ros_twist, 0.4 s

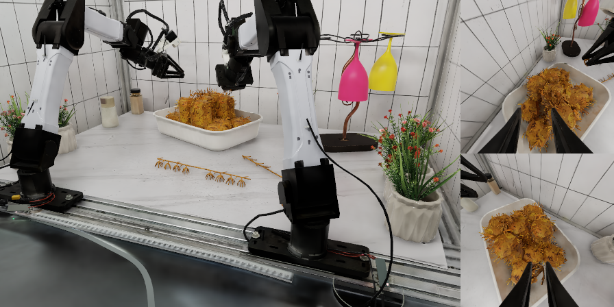R 490 17 181, 66 44 -60, 56 -83 0, 19. L 543 211 208, 50 -74 -45, -86 -50 -12, 42. Camera -503 -342 385, 87 31 -37, 34 -94 -1

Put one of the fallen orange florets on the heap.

right_twist: {linear: {x: 0.049, y: 0.104, z: 0.002}, angular: {x: 0.07, y: -0.10, z: 0.09}}
right_gripper: {position: 0.000}
left_twist: {linear: {x: 0.000, y: 0.000, z: 0.000}, angular: {x: 0.00, y: 0.00, z: 0.00}}
left_gripper: {position: 0.042}
